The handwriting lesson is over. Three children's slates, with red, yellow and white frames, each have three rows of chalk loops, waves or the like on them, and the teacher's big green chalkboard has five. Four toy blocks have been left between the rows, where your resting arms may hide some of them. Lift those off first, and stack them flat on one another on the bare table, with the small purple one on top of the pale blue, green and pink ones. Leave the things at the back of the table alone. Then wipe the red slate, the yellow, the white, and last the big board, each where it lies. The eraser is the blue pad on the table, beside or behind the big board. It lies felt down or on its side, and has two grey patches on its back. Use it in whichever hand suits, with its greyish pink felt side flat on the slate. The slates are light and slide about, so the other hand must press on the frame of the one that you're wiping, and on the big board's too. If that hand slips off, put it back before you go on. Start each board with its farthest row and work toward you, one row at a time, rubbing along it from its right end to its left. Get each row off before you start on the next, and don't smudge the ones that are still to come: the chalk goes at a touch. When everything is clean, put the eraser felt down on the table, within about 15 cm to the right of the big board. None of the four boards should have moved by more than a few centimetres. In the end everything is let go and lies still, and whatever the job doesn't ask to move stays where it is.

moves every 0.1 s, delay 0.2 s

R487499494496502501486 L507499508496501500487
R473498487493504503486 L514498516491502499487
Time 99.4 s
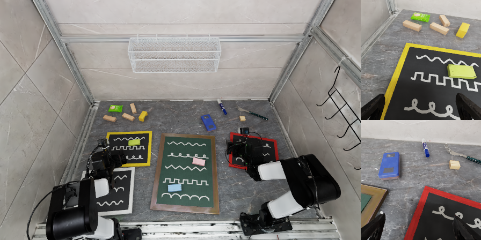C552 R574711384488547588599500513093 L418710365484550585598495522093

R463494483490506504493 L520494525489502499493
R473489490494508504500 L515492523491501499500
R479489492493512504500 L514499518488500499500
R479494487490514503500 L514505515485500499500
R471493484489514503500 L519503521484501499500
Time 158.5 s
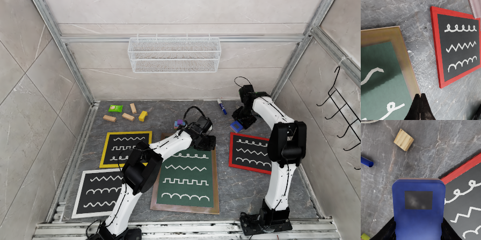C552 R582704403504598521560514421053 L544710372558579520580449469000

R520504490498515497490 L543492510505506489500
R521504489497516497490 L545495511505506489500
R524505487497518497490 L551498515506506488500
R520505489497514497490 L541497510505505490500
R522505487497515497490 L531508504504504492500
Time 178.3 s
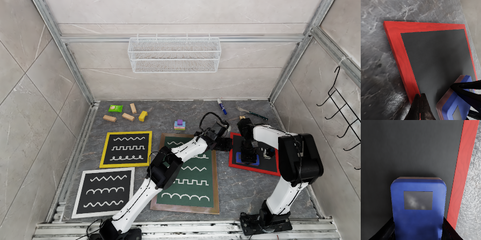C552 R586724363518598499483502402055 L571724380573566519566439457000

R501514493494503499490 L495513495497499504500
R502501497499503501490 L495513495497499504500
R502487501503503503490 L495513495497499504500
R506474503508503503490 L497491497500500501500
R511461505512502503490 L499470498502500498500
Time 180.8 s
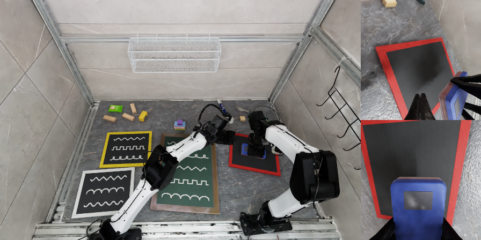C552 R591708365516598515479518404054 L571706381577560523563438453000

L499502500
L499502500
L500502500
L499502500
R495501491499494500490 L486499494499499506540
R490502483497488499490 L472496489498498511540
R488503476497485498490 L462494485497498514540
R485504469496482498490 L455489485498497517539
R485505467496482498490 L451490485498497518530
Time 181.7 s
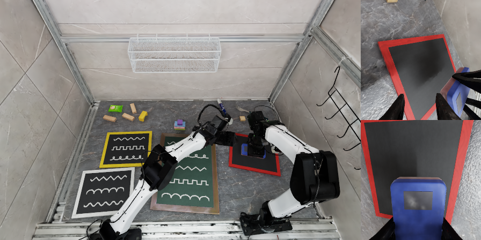C552 R590708364516598515484518403054 L568706378574563522565440453044

R487505468496482498490 L451498484497496520511
R487506468495482498490 L447505484496496522500
R487506467495482497490 L444508484495495523500
R487506467495482497490 L443510483495495523500
R488507466495482497490 L441507482495495523500
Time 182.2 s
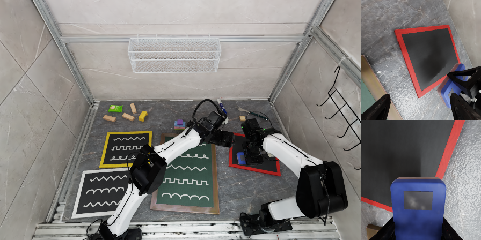C552 R583709355514598516506515401054 L556697372564574523573451453078

R489507466495482497490 L441505481495496524500
R490507467495483497490 L442504482495496523500
R490507466495482497490 L441507480495496524500
R490508465494482497490 L438510478494495525500
R491508466494483497490 L441512479494495524500
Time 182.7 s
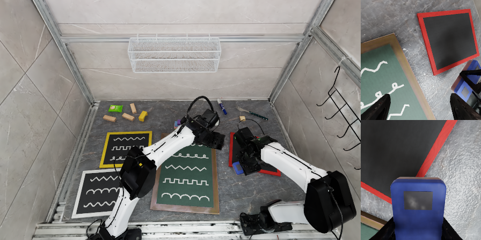C552 R576710344513598516532511406055 L539693366546586523584468456078

R490509464494482497490 L442521480494496523500
R489510462494480497490 L443530480494496523500
R492509466495484497490 L451531484494496520500
R493513466495484497490 L464523490496497515500
R493517466495484497490 L475514495497497511500
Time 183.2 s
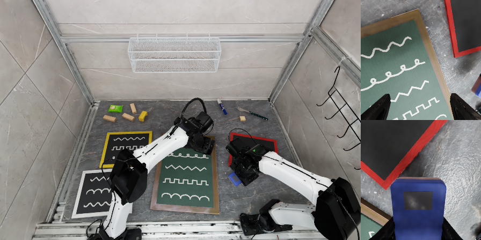C552 R569711333511598515555506417055 L524697359527594521589483458078

R494518468495485497490 L480509496498497508500
R497520478496490498490 L481508496498497508500
R500521486497495499490 L482508496498497507500
R501522490498498500490 L482508496497497507500
R501521490497498499490 L484508495497498506500
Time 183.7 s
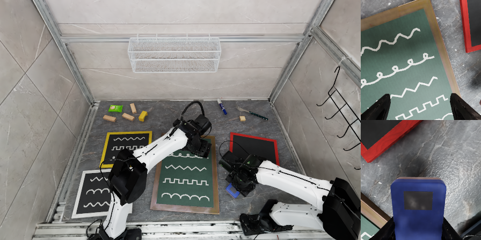C552 R566716325512598514569502428055 L521698359524595521590487459078

R500519491498498500490 L488506496498498505500
R500517492 L493504497498499503500
R501517491 L498501498
R501516491497499499490
R502516491497499499490 L502499501
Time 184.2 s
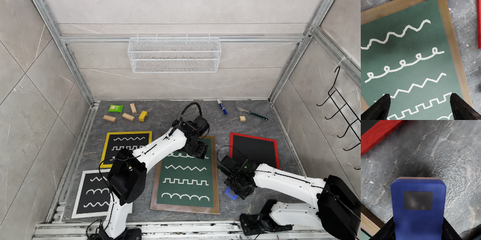C552 R565721325511598515571502430055 L517700358518597519591491461078

R503514491497499499490 L502499501
R504511491 L502499501
R504509491 L502499501
R504508491497500499490 L502499501
R505508491497500499490 L502499501
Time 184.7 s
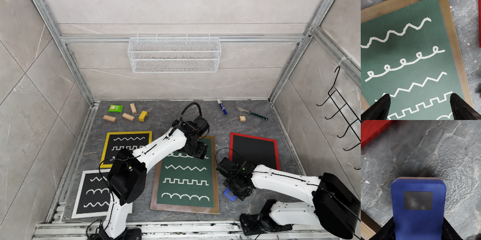C552 R564723325511598515572502431055 L517700358517597519591491461078

R505508490497500499490 L502499501
R505506492497500499490 L502499501
R502503495 L502499501
R500501497 L502499501
R500501498 L502499501
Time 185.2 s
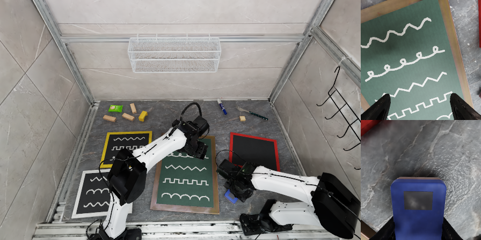C552 R566725323512598513572500431055 L517700358517597519591491461078

L502499501
hold
hold
hold
hold
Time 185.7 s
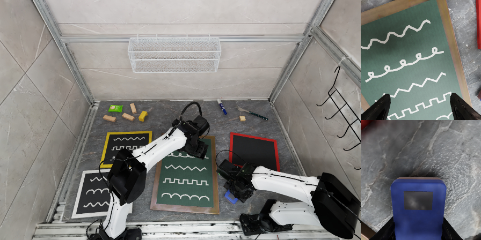C552 R566725322512599512572500431055 L517699358518596519591491461078

R500500500500501500524
R500500500500501500524
R500500500500500500517
hold
hold
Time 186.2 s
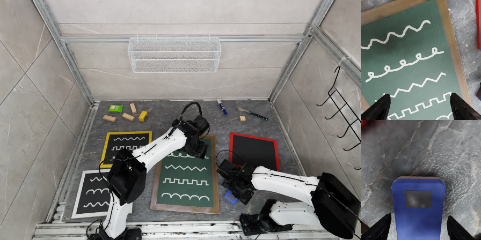C552 R566725322512599512572500430077 L517699358518596519591491461078

hold
R498485504503500503500
R495471507506500507500
R492458511509500510500
R498459522508500508500
R509467530504499504500
R516475534502498500500
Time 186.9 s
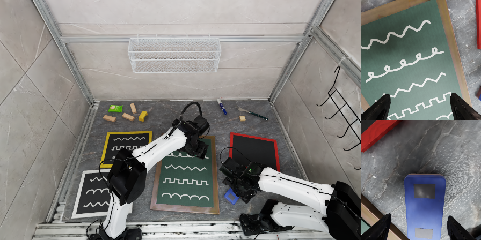C552 R564716325503598520570512430077 L517699358518596519591491461078

R517478535501495500500
R514478537502492500500
R514478539502492500500
R513478540503491500500 L512504491500502501500
R513478541503492501500 L524506483500505501500
